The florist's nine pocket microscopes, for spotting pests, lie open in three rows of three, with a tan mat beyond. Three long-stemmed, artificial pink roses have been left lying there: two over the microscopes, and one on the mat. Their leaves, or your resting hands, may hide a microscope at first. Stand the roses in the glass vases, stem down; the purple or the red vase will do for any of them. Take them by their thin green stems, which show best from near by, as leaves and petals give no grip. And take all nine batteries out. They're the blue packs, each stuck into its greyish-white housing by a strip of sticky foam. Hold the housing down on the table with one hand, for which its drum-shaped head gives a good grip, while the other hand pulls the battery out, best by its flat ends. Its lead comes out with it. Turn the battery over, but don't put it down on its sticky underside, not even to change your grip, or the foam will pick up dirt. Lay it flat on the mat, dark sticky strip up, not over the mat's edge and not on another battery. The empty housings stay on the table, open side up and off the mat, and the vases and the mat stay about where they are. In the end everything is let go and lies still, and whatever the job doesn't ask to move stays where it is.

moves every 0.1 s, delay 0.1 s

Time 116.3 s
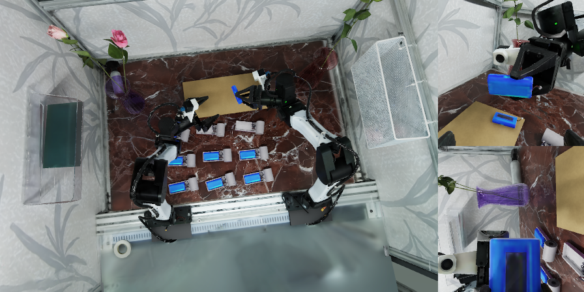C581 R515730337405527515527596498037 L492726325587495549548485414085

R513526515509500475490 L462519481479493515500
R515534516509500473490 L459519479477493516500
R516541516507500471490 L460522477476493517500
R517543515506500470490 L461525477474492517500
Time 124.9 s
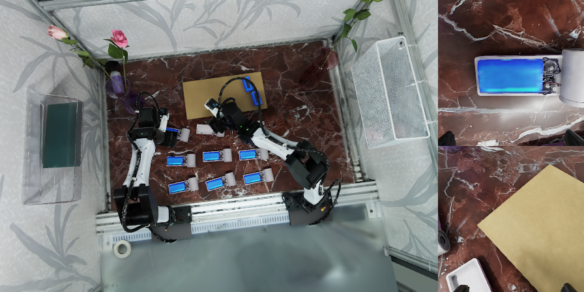C581 R487757326433562541558508581071 L439760302505598518598498480086

R468496465507483509500 L500504498
R463503461507481509506
R463510462507480508506
R469518467506482507500
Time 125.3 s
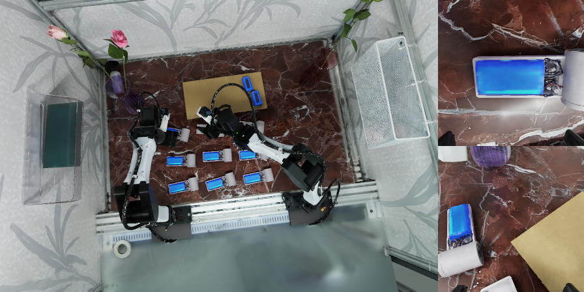C581 R477754319423553536545505589075 L439761302504599516598499480086

R480519475504486504500
R484516479503488504500
R486514481503489504500
R486515482503489504500
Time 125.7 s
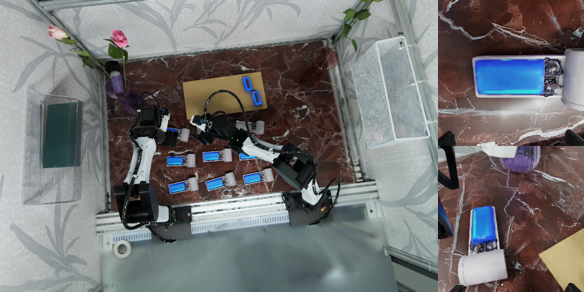C581 R470758313417548529535503594077 L439761302504599516598499480086

R487516482503490504500
R488512483502491503500
R489509485502491503500
R490507486502492503500
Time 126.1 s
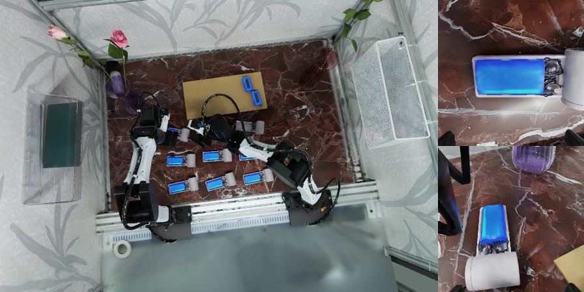C581 R467761311415546526530502595077 L439761302504599516598499480086

R490507487502492503500
R489507487502492503500
R490505488502493503500
R493503489501494503500
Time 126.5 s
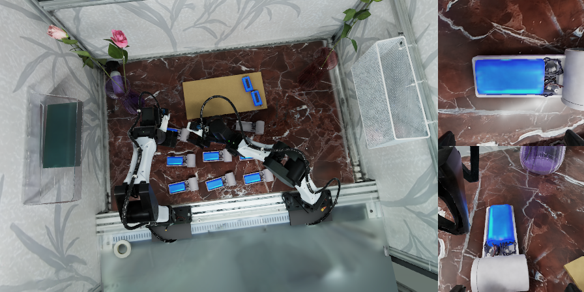C581 R465763309413544523526501597077 L439761302504599516598499480086

R495502491501495502500
R496502492501495502500
R497504492500495501500
R497504492500495501500
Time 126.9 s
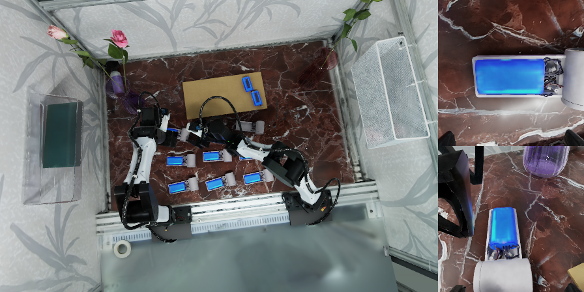C581 R464763309412542522525500597077 L439761302504599516598499480086

R498504493500496501500
R498503495
R499501496
R500501498
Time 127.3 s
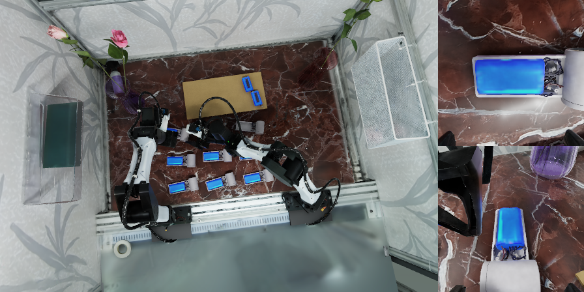C581 R463764307411541519521501598077 L439761302504599516598499480086

R501502499
R502502500
R502502500
R502503500
R502503500
R502503500
R502503500
R502502500
R502503500
R501502500
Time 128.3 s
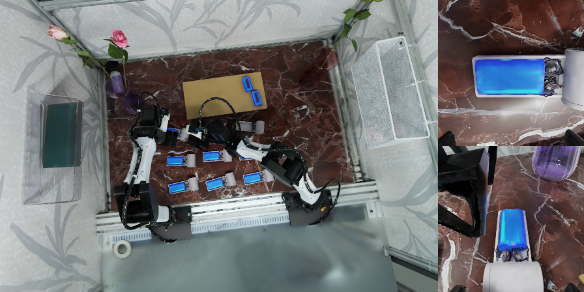C581 R463763307411541519520500598077 L439761302504599516598499480086

hold
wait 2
R498504501 L502507510
R496507501 L504511519
R494508501 L504512523
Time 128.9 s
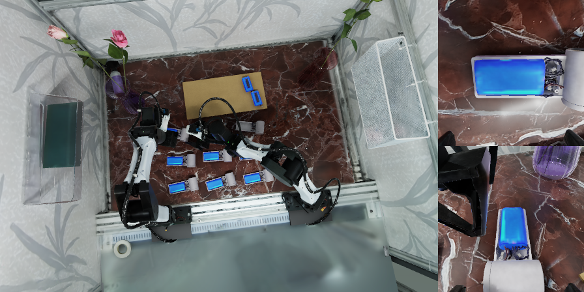C581 R463764307411541518520501598077 L440763302504599514598499480086

R491507501500501500496 L503510523
R489502503 L502507521503498500500
R487497504 L501506519503498500500
R488495505502501503500 L501507514503498500500
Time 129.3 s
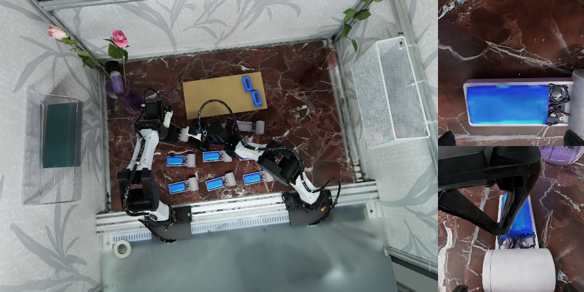C581 R463770306412544517520502598074 L441767307505599512598498479086

R489494506502501503500 L500506510503498501500
R490494506502501503500 L500505508503498501500
R489494505502501502500 L500507505
R489494505502501502500 L499510503
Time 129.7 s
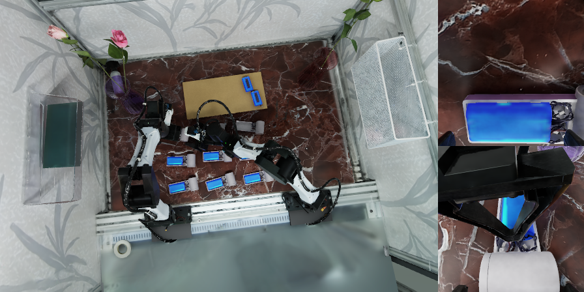C581 R461772306412544517520502598074 L441769309505599514598498480086

R489494505502501502500 L499511501
R492494504 L499510499
R494494504 L499508498
R494493504 L499506498
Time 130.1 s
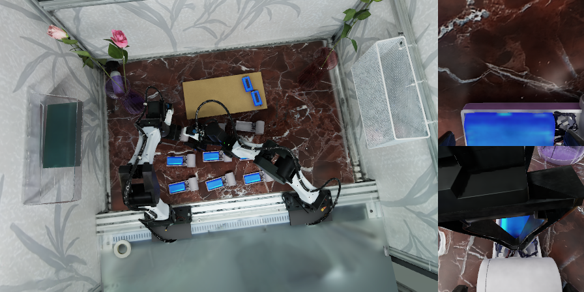C581 R460772306412544518520501598074 L441771310505599515598498480086

R494493504 L499505498
R494493503 L499505498
R495494503 L499505497
R497496501 L498504498
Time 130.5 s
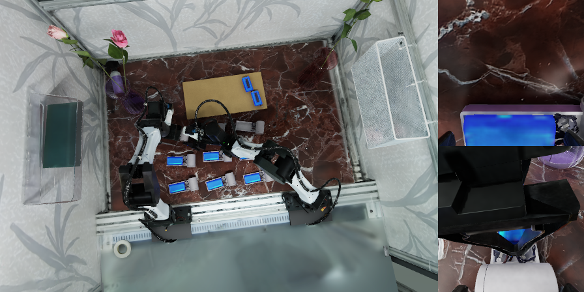C581 R459771307412543518521500598074 L441771311505599516598498480086

R498498501 L498503498
L499503497
L499503497
L499503498
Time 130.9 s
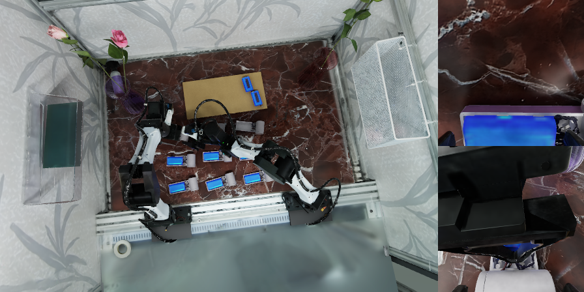C581 R458770307411542519521500598074 L441771311505599516598498481086

L499503498
L499503497
L499502498
R501501500499500500460 L500503498499500500469
R501501500499500500460 L499502498499500500469
R501501499499500500460 L497502498499500501483
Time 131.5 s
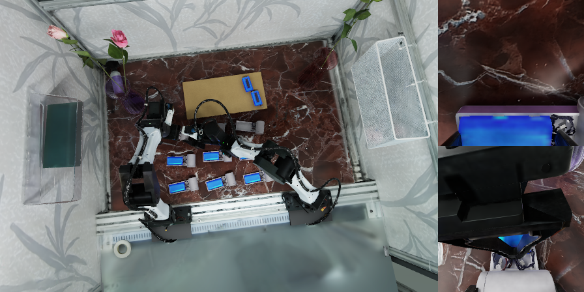C581 R458770307411542519521500598056 L442772311505599516598498481070

R501501500500500500460 L499503498499500500488
R501501500500500500460 L499502498499500500488
L499502498499500500488
L499496498
L499489498
L497480498
L495470500
L492456502501501499490
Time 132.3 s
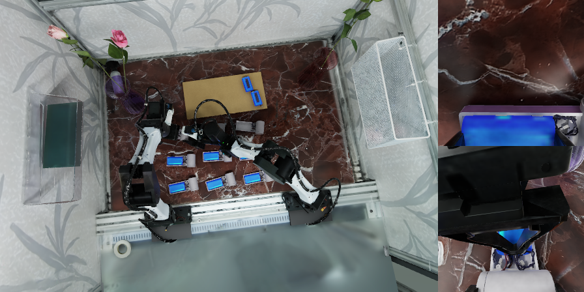C581 R458770307411542518521501598056 L441771310504599515598499481068

R501502501 L490444506503502498490
R503505501 L492448506504502498490
R503506501 L504446510511505494490
R502503500 L518447512517508490490
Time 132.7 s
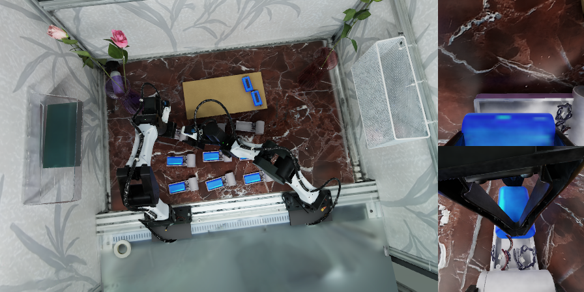C581 R458770307411541519521501598056 L439764311505599513598497482068

R501501500500500499519 L531449515521511486490
R501501499500499500519 L536453517522512484490
R509488498500499500518 L539458518522512483490
R517475496 L542461520523512483490
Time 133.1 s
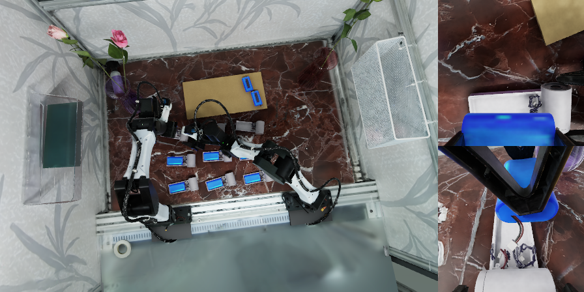C581 R458771307411542519521501598073 L445755312516596524596490476068

R515471496 L533464518520510486490
R519457501497500504500 L531462518520510487490
R522450506494501507500 L530459520521509486490
R524453505493501507500 L529460518521509487490
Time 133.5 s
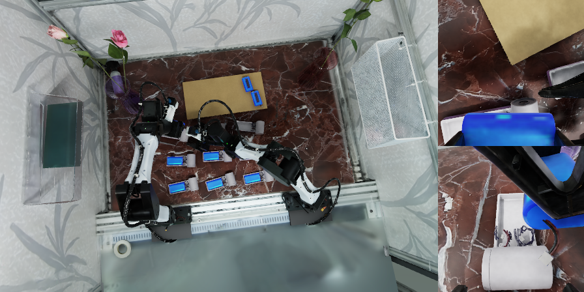C581 R463770306413545519522501598074 L452753314527591531593483469068

R527454507488501509500 L532458518522510486490
R529457508484501511500 L534455519523510486490
R527464505484501510500 L531455519522509487490
R529464506483501511500 L532453519523509486490
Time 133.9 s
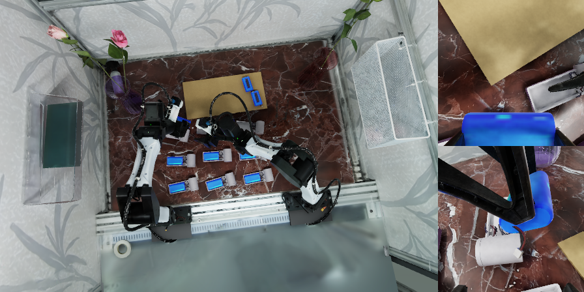C581 R475761310412544518526514595074 L460750317539583539589478460068

R529461505482501512500 L533452519523509485490
R524462502484500511500 L530454517522509486490
R527460505483500512500 L533451518523509485490
R529459504482500512500 L534449518524510484490
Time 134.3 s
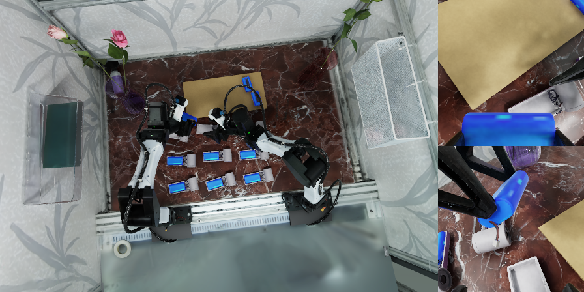C581 R485756314410541516530532590074 L467748319548575545584474453068

R526464502483499511500 L531449516523509486490
R528463503483500511500 L532447516524510485490
R529463502482500511500 L533445517525510485490
R526466500483499510500 L530446515524510486490
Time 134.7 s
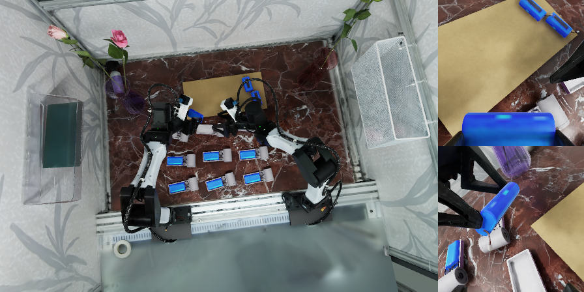C581 R495750318408536513531549581074 L474745322558564550579471446068

R529464503483500510500 L532446515525510485490
R531464503482500511500 L532447514525510484490
R527467500484499510500 L529451512523510486490
R530466501483499510500 L530452512523511486490
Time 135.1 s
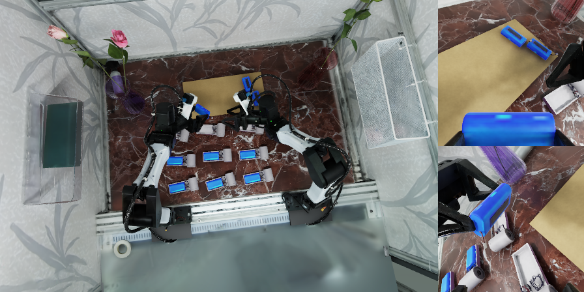C581 R505745322406531512531565569074 L481739325567551554573470438068

R531465501482499511500 L531455513524511485490
R527467499484499510500 L528461510521510487490
R529465501482500510500 L530462508522511486490
R528464500480500511500 L532457509525512484490
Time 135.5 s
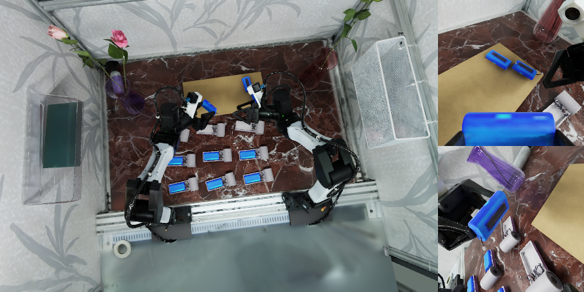C581 R515740326404526512528578555074 L488736327574537555566470431068

R523464498477500512500 L534456509528512482490
R518464498476501513500 L535456507529513482490
R508465496476501513500 L534455504530513482490
R502466494478501513500 L531453503530512482490
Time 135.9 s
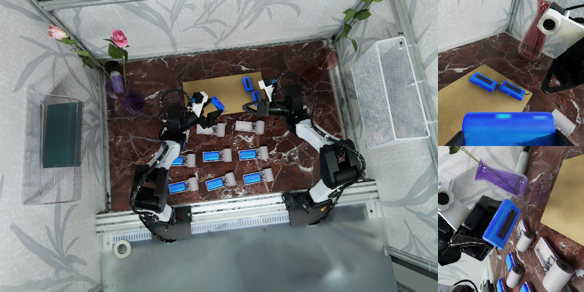C581 R523736329403521512523592532074 L497736330582520553557471423068

R499468494485500510500 L523452501527510485490
R498469495488500510500 L519452500526509487490
R497470495491500509500 L517450500526508488490
R496472494492500508500 L517452501525508488490
